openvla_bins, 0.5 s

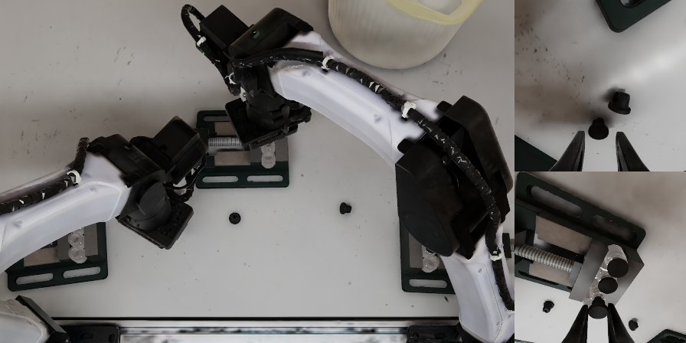R 16 -52 864, 2 34 94, 92 -38 12, 17. L -146 81 874, 0 33 94, 86 49 -17, 28. Camera 878, -1 -33 -94

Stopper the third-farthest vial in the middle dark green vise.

128 139 157 129 127 129 0 128 127 128 128 128 128 77
